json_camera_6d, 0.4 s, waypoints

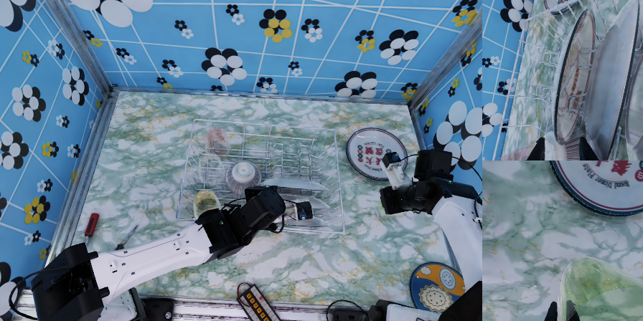R 400 105 796, 0 16 99, 98 -19 3, 7. L 84 85 730, 46 -31 83, 16 95 26, 28. Camera 865, 1 -47 -88
{"right": {"position": [0.400, 0.105, 0.796], "rotation": [-0.193, -0.969, 0.157, 0.981, -0.190, 0.033], "gripper": 0.007}, "left": {"position": [0.084, 0.085, 0.730], "rotation": [0.871, -0.010, -0.491, 0.160, 0.951, 0.265], "gripper": 0.028}}

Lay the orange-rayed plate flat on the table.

{"right": {"position": [0.399, 0.133, 0.826], "rotation": [-0.182, -0.958, 0.223, 0.983, -0.175, 0.049], "gripper": 0.000}, "left": {"position": [0.096, 0.070, 0.744], "rotation": [0.863, -0.004, -0.505, 0.164, 0.948, 0.273], "gripper": 0.028}}
